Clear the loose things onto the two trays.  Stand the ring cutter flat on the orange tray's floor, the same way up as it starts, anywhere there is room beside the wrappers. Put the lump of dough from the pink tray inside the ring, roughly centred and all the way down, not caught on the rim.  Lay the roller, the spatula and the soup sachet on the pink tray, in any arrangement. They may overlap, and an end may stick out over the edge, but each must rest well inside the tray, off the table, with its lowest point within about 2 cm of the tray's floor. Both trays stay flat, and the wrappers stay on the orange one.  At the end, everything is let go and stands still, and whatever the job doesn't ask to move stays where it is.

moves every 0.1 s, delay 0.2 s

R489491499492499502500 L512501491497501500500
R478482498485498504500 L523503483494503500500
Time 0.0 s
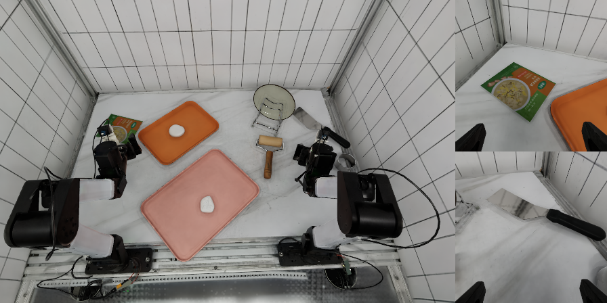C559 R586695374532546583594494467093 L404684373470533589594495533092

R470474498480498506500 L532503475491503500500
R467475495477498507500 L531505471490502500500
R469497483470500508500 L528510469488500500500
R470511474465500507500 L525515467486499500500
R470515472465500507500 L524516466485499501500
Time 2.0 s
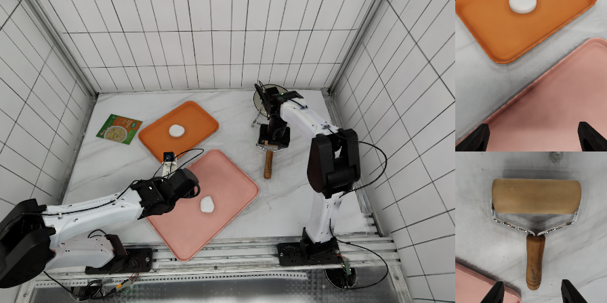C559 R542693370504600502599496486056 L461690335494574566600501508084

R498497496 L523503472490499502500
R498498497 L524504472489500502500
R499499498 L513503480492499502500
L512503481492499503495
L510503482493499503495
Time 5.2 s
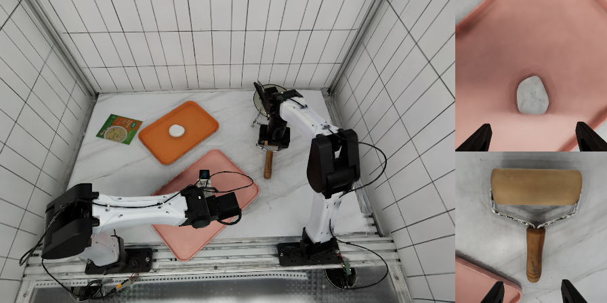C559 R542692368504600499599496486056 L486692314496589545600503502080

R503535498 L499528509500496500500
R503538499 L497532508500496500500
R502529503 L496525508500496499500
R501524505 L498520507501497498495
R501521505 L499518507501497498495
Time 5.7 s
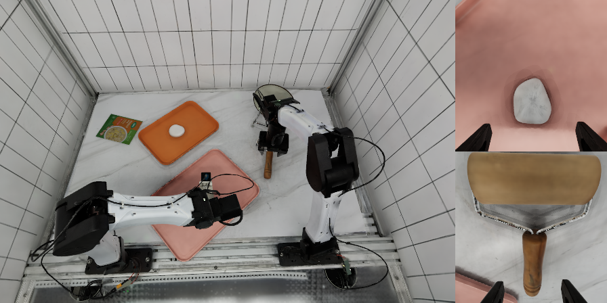C559 R542700366505600497599495487056 L486700315494589545600505504080

R501521503 L498519506
R501519501 L495517505
R502516501 L495514504
R502514501 L495512504
R502514500 L495513504
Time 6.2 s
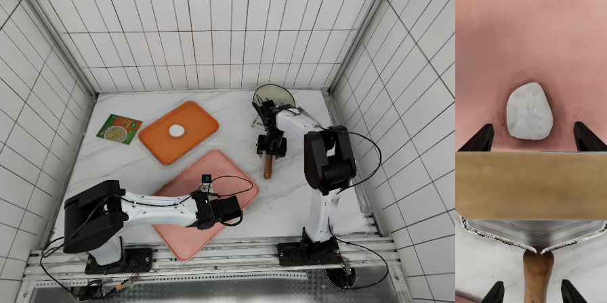C559 R542707367505600499599495486056 L487705316494589546600504505076

R502515499 L494513503
R502516498 L493513503
R502513498 L493511503
R502510498 L493509503
R503507498 L493507503
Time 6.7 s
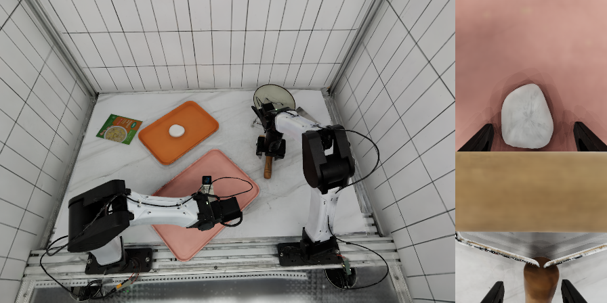C559 R542710368504600499599496487056 L487708317495589546600503505076

R503507498 L493506503
R502505498 L492506503
R501503499 L492506503
L493505502
L497503501
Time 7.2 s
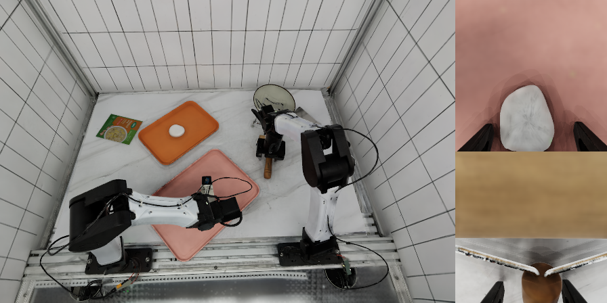C559 R542712367504600499599496487056 L487709317495589546600503506076

L498502500
L498502499
L498502499
L498502499499500501461
L498502499499500501461
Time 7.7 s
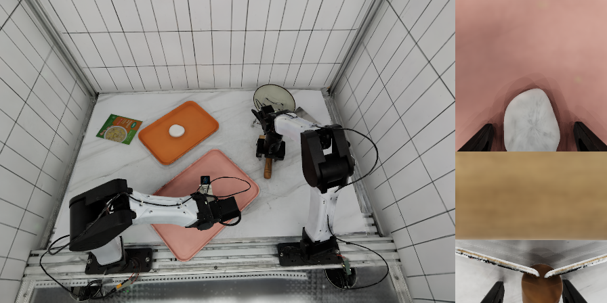C559 R542712367504600499599496487056 L486709318494588546600503507076

L499502498498500500480
L500502498498500500491
L500502498498500500491
L500502498498500500491
R500500500500500500460 L499487500
R500500499500500500460 L497472502
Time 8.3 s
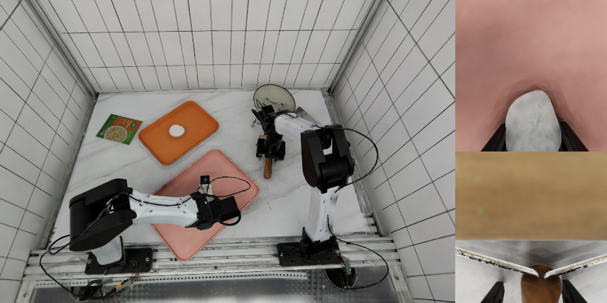C559 R542712367504600499599496487056 L486709318494588547600503507047

R500500500500500500473 L496458504
R499485500500500500483 L495456510500503499490
R500470500500500500483 L496461516502504497490
R499455501500500501483 L491470520502505498490
R498454504 L494478515501505499490
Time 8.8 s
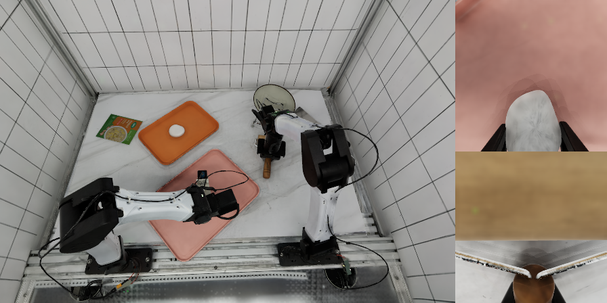C559 R542712367505600498599495486027 L483702320492589544600504508047

R493449501504496501490 L493483517501506499490
R488447495504492501490 L491486520502507498490
R486448492503490501490 L491488521502507497490
R476458486504484501490 L490487526503507497490
R468469480504479501490 L492486531503509496490
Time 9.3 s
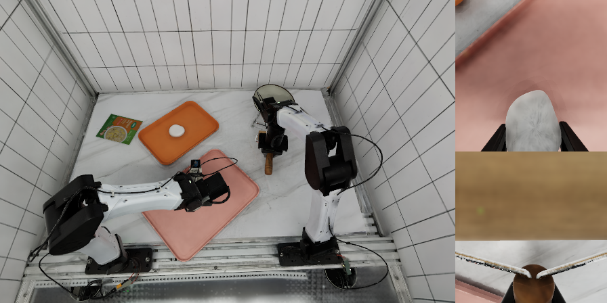C559 R541701366504600496599495489027 L476699327491590543600507506047

R463478476504475501487 L490486536504509495490
R462485472503473501488 L489487537504510495490
R464488472503473501488 L491486537505511495490
R465488474504473501490 L492485538505512495490
R464486475504473502490 L492484539505512495490
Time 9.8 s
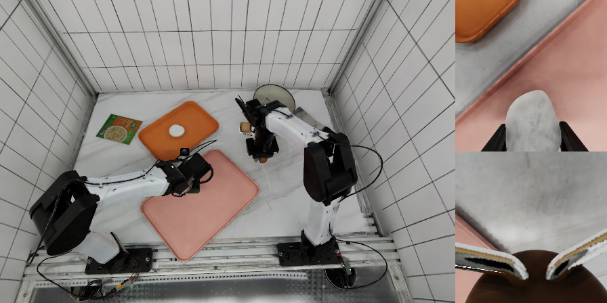C559 R529695356505600497598496517023 L466700338493591541600507502047

R463486476505473503490 L492485540505512495490
R463487476505473503490 L493485541506512496490
R463488476504473503490 L494485542506512496490
R462488477505473503490 L495484545507512496490
R462488477505473504490 L495482548507511495490
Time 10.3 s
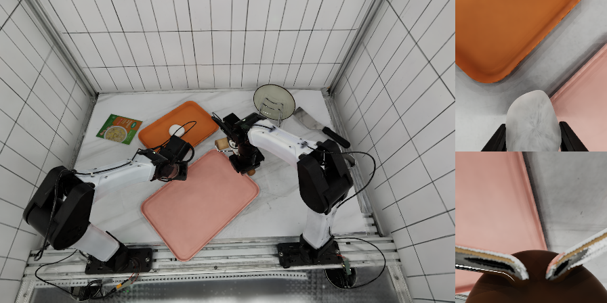C559 R516695343506600497586496550023 L455701349497592540600506495047

R461488477504473504490 L494481549508511495490
R461488478504473504490 L494481549508511496490
R459489478504473504490 L493484548508511496490
R458489479504473504490 L493485548508511497490
R457491479503472504490 L495495543508510497490
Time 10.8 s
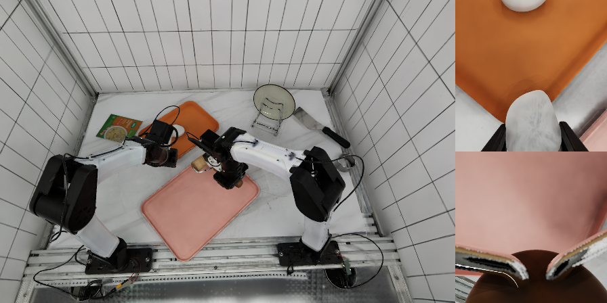C559 R503695331506600499564497577023 L446701363501592539599504488047

R458493478502473503490 L498503538508510497490
R458493477502473503490 L505500528508508497490
R459492476502473503490 L509491523509506497490
R459492475502472503490 L511482521510505497490
R459493475502472503490 L511480520510504497490
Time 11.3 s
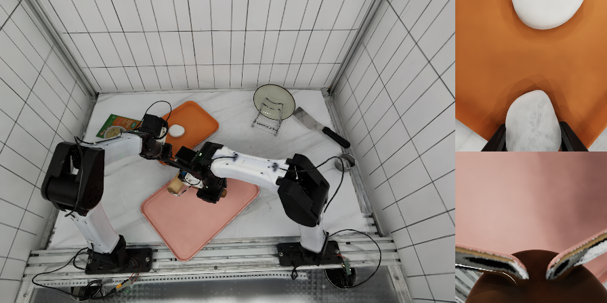C559 R488695320504600501533498594023 L440708371504593537598503482047

R471494484502480502490 L510481518509503497490
R476501487502484502490 L509481517508502497490
R480505490502487502490 L508482516507502497490
R478508490502487503490 L507485513506501498490
R479503493502490504490 L504490507504501499490
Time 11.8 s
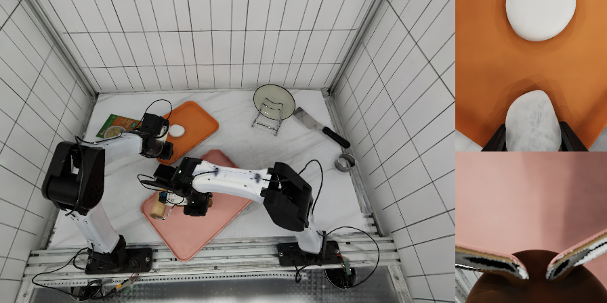C559 R478697311504600502505498600023 L441706373506591540598503479047

R481502496502493505490 L502494501
R484502500502496506490 L500496500
R485504501502497505490 L500496500
R487507499502498504490
R491509498501498503490
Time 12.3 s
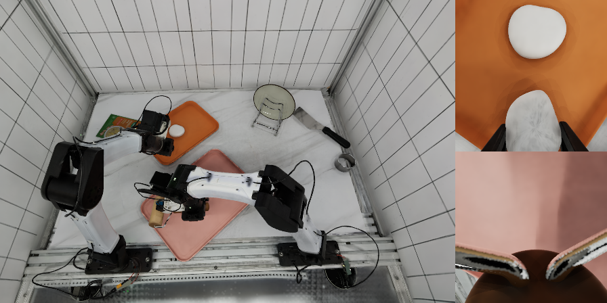C559 R476701309504600502497498600023 L442703376508589544598502479047

R492509497501498502490
R491507497501498503490
R490507497501498503490
R491504497501498503490
R492501497501498503490
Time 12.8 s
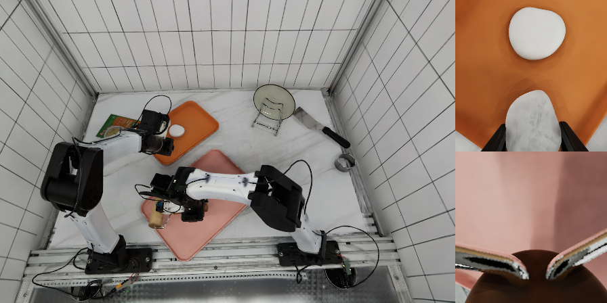C559 R475704309503600502496498600023 L442703376508589545598502479047

R492499497501498503490
R492498497501498502490
R492498497501498502490
R493498497501498502490
R493497497501499502490
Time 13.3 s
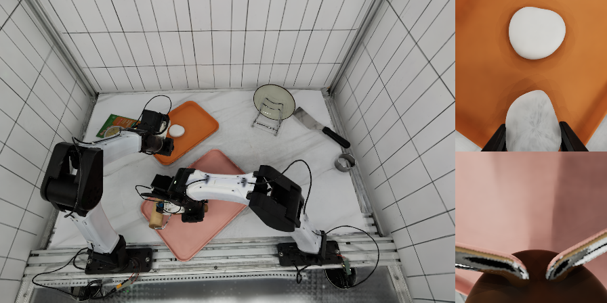C559 R475706309503600502495498600023 L442703376508589545598502479047

R494497499
R496497501
R496497502
R497497502
R497497502
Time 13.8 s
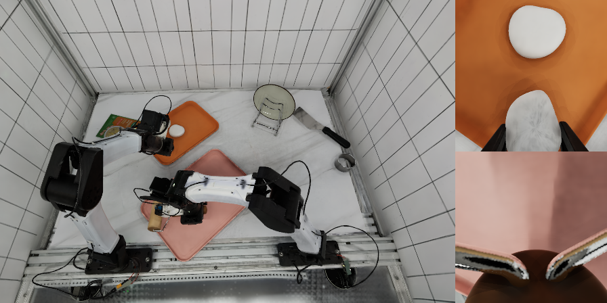C559 R474706308502600503494497600023 L442703376508589544598502479047

R499499501
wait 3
R510503500501500498490 L500509500
R520506500502500496490 L500519500
R529509499503500494490 L500522500
R535508499504500493490 L500527497
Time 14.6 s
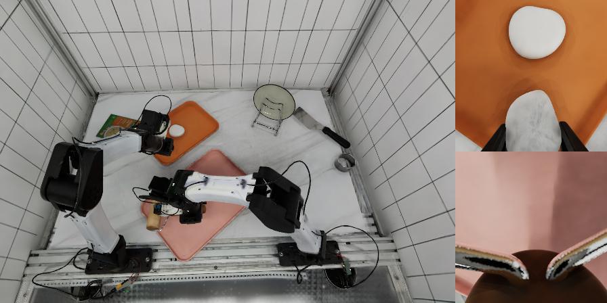C559 R473706308502600504494496600023 L442703376508589545598502479047

R530503501505500495490 L499527494
R525500502505500498490 L499524494497500500490
R516502503504500500490 L499520494497500500490
R511504502 L499518494497500501490
R506502502 L499519493496500501520
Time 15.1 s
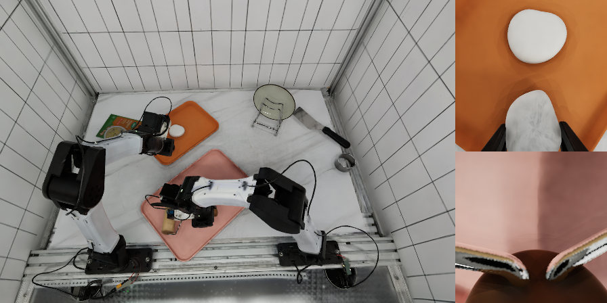C559 R484712308511599507493494600023 L442705377508588547598502479047

R508501501 L498519492496500501520
R510500500 L498517493496500501514
R510500500 L499511495
R510500500 L500504499
R510500500
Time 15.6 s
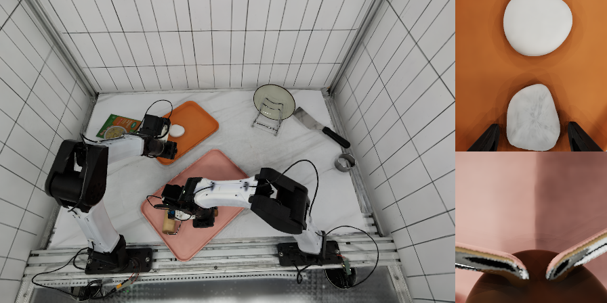C559 R484713308509599508493492599023 L442709376508589545598502479065

R510500500500501497514 L498486495
R508500500 L496472491
R506500499500500498496 L494458487
R505500497499500498487 L496458490
R504500497499500498495 L487462501497497500490
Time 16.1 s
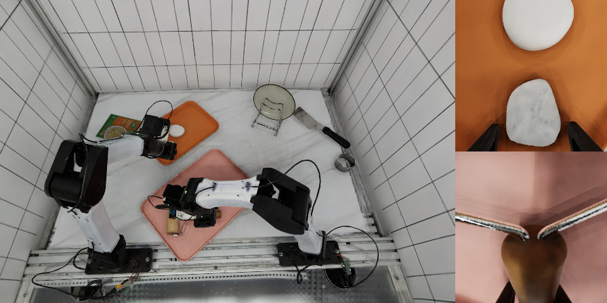C559 R484712309508599510493490599032 L441707374507590544598502479065

R504500498 L477469512493494500490
R504500498 L468476520490492501483
R504500498 L463488521488492501488
R504500498499500498514 L464500516485493502483
R504500498 L466503514483493501488
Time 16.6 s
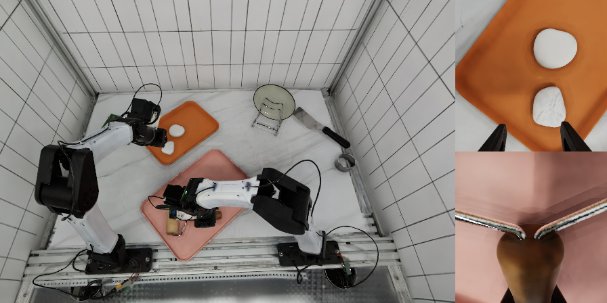C559 R485712309509599510493491599028 L435693381505590543599502485048

R501500499499500500518 L467499516484493501483
R497501501500500502509 L467496517485493500488
R495500502500500502505 L466496515485492500483
R495500501 L466498513484492500488
R495485501 L470499508484493500488
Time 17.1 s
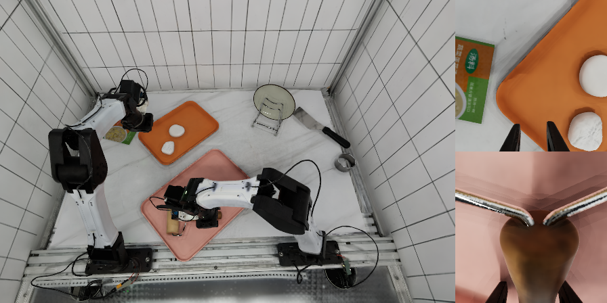C559 R487712308512599509493492599050 L420694393499595531600502496021

R495470501 L475499502485494500493
R495456501 L478499497485495500500
R494457501501500503500 L484499493487496500500
R503457502502503503500 L489500488490497500496
R514459503502506501500 L493501482490498500500
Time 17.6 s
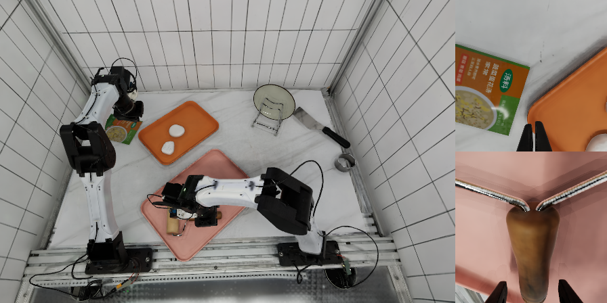C559 R486706308511599509493491599050 L410693404497598521600502504002

R517461505502507501500 L495499485493498500500
R525470511505512503500 L495498490495498500500
R532481515507516505500 L496498492496498500500
R541492517508519505506 L496498494497499500500
R541497519510520505506 L496498494497499500500
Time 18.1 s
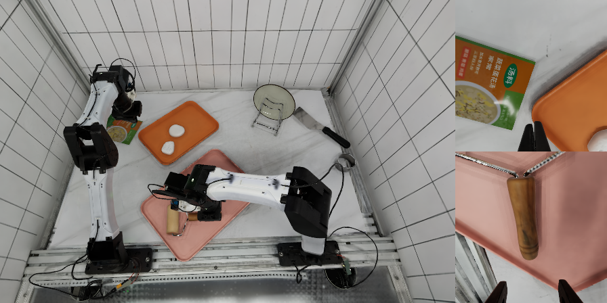C559 R491693310508599511500489599050 L409693402497599514600502505000

R536498521511521507506 L496498494497498500500
R534498522512521508500 L496499495
R534498523512521508500 L497499496
R534498524513521508500 L498500497
R533498524513521508500
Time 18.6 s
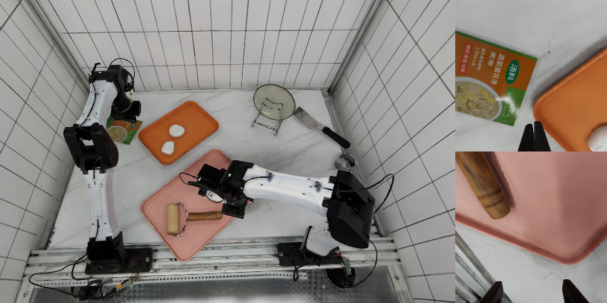C559 R511692315507598517525482595058 L408693401497599512600502506000

R534498524513521508500
R535497524513520508507
R535497524513520507507
R535497524512520507506
R535498524512520507500
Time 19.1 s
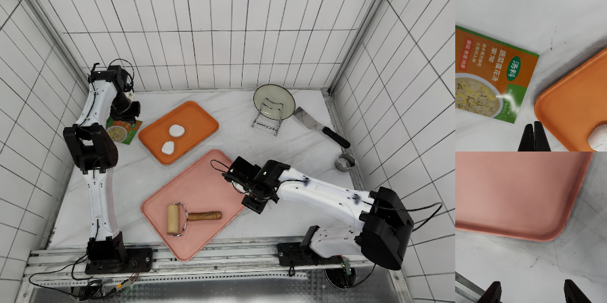C559 R527692322505596526551475582063 L408693400497599511600502507000

R537498524512520506500
R537498524513519506500
R537497525513518506505
R537497525513518505505
R536496525513517505505
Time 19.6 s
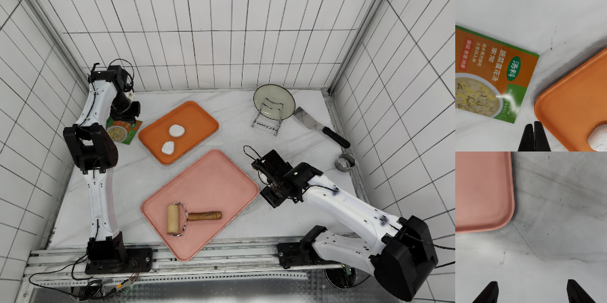C559 R544693329506594535574472561068 L408693400497599511600502507000

R535496525513516505500
R536496525513515506500
R536496526513515506500
R535495526513514506505
R535494527514513506505
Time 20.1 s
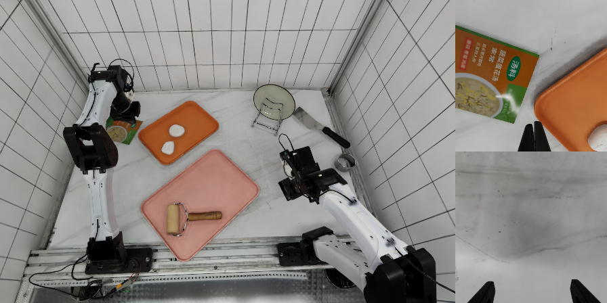C559 R562693335512590542590472533074 L408693400497599511600502507000

R535493528514513505505
R536493529515514505500
R537493530515514505500
R539495529514514505500
R540494529515515504505
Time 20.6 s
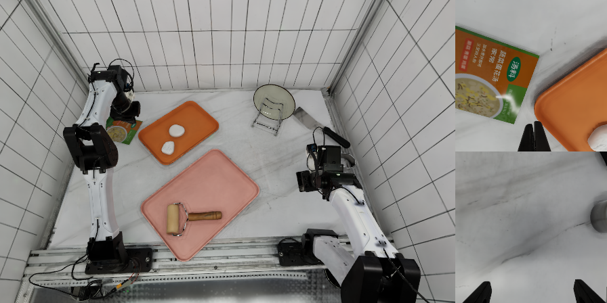C559 R579694341518586547597477506081 L408693400497599512600502507000

R540492530515515504505
R541491531516515503505
R543490531516516503500
R532486528515511502500
R531482529515511501500
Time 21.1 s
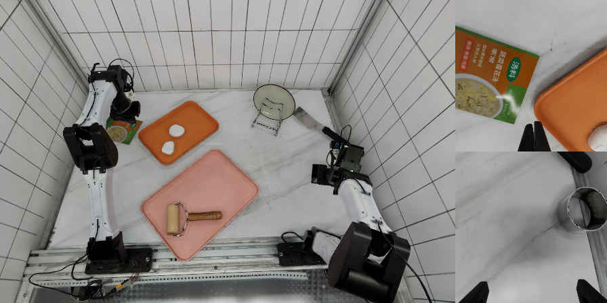C559 R594696346523584549597484481087 L408693400497599512600502507000

R531479530515511500500
R534481530515512500500
R526482525513509499500
R523483523512507499500
R522482522511507499505
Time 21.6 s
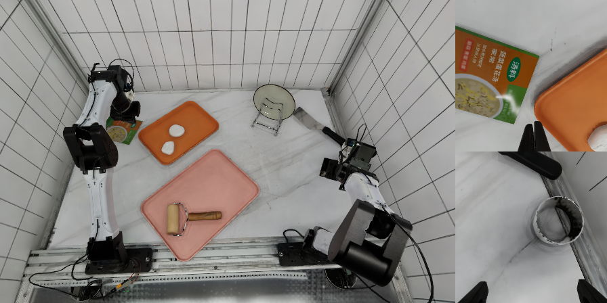C559 R604697351527582551593490466087 L408693400497599512600502507000

R524483522511507499505
R522483521510506498500
R520483520510505498500
R519484519510505498500
R520484519509505498500
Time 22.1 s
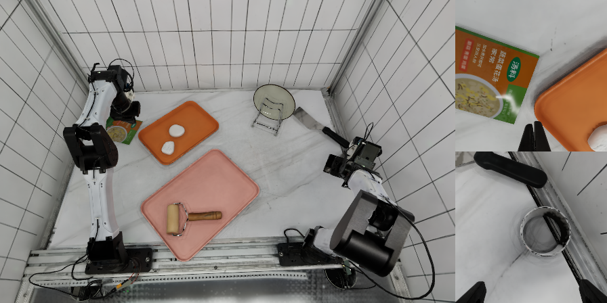C559 R609697353530580552591494458091 L408693400497599512600502507000

R520484518509505498500
R517484518509504498500
R514484517508503497500
R512485516508502497500
R511485515507501497500
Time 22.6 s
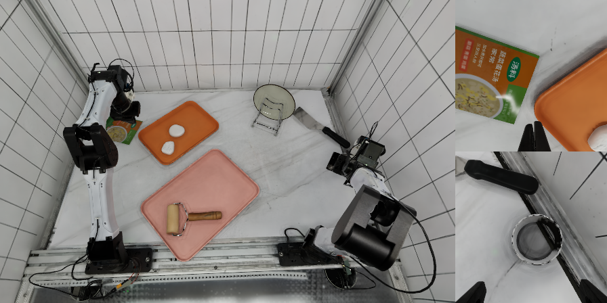C559 R612697354531579552588496453091 L408693400497599512600502507000

R511485515507501497500
R511485515507501497500
R510487513506501497500
R506491508504500498500
R503496503
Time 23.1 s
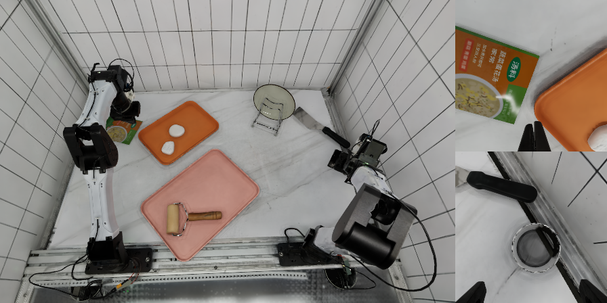C559 R614694357532577555588497452091 L408693400497599512600502507000

hold
hold
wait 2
R503510504 L502511506503500495500
R506519509 L504522512506500489500
R508525511 L505531516508500486500
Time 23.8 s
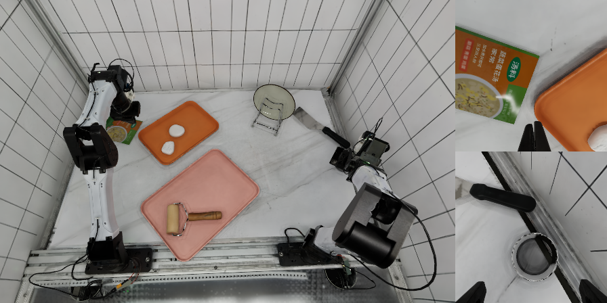C559 R615693359533575557588498452091 L408693401497599512600502507000

R508522510 L505525518510499485500
R507514509502500498500 L506512521512500487500
R506512508502500498500 L507507519511501490500
R504513506 L507505514508501492500
R503514504 L506507509506501494500
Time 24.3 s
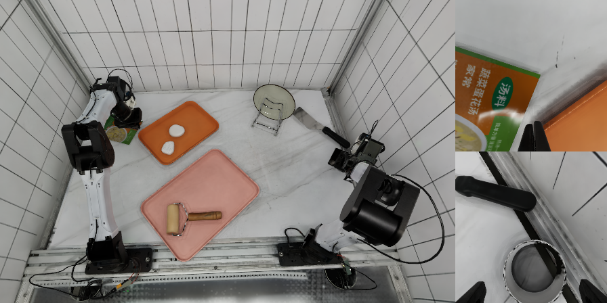C559 R617701362533576556588498452091 L408706404510598517599488509000

R502512502 L504506505504501495500
R501510501 L502507502502501497500
R500510501 L501505501502500498500
R500512500 L501507500
R500513500 L501509498
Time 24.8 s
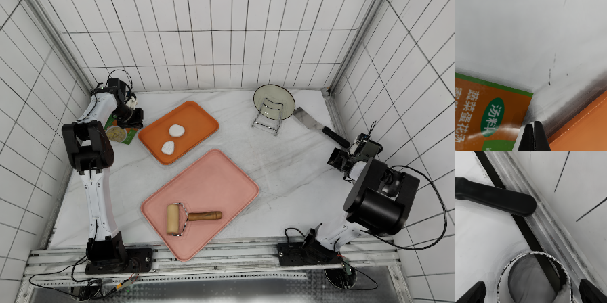C559 R619705365533575557588498452091 L409708407515596523598483508000

R499512499 L501507498
R499509498 L501505499
R498506498 L501505497
R498505497 L501505496
R497506496 L501505495
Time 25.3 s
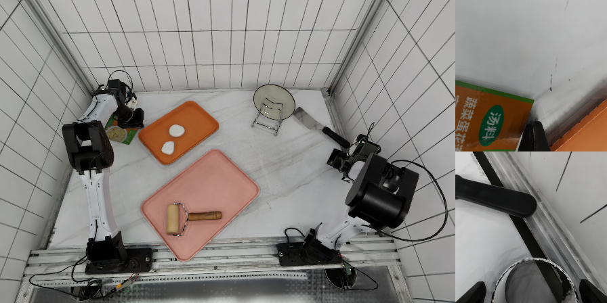C559 R620708366533575558588497452091 L409709408515596525598483507000

R497506496 L501505495
R497506495 L501505495
R497506495 L501505495
R497506495 L501505495
R497505496 L501505495
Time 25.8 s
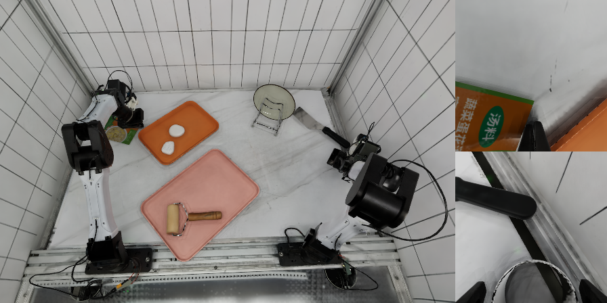C559 R620707367534574558588497452091 L409709408516595525598482507000

R498504497 L501505495
R499502499 L501505495
R500501499 L501505495
L501505495
L501505495
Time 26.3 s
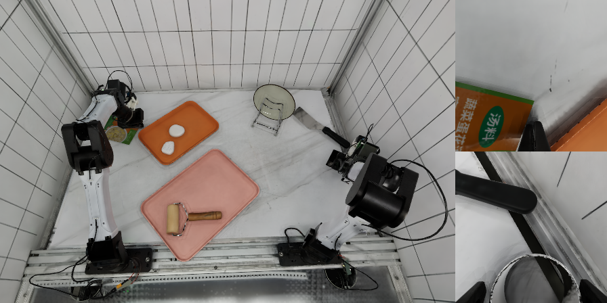C559 R619709365533575557588498452091 L409709408516595525598482507000

L501505495
R500500500500500500464 L494503497
R500500500500500500464 L488502499
R500500500500500500481 L482502499
R500499500501500500489 L477501501499500499500
R500500500500500500489 L477501500500501499500
R500500500500500500489 L479501499
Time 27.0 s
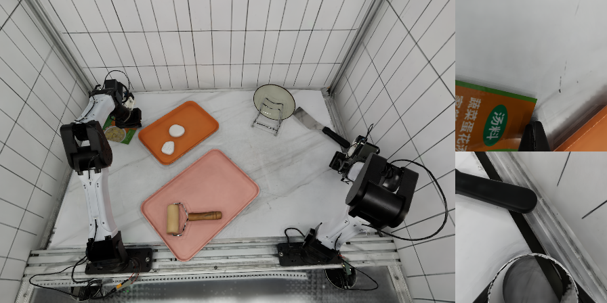C559 R619709365533575557588497452067 L406709408516595525598482508000

L481501498501502500500
L481501499
R500485500 L483501499
R500470500 L485501499
R500455500 L487501499
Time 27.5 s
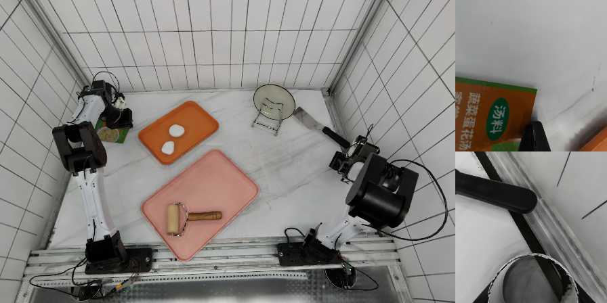C559 R619709365533575557588497452067 L397709408515595527598482509000

R502455504 L492501499
R497454504502499499490 L491501498
R490459501500498500490 L489501498
R485458500499497501490 L487501498
R474462505500494500490 L483501497500501499500
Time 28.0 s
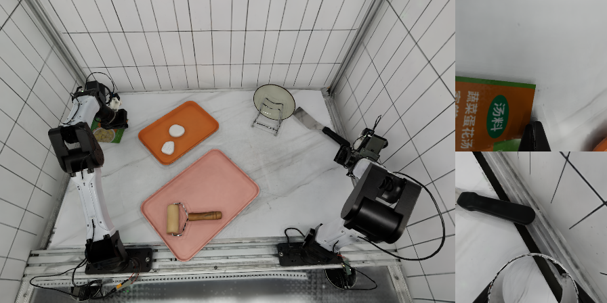C559 R619697365533575557588497452067 L392709407515595527598482508000

R465472506500492500490 L481501496
R457485505500491500490 L480501496
R455492504500491500490 L479501497501501499500
R456495502500492500490 L480501496
R456497501500492501490 L481501496
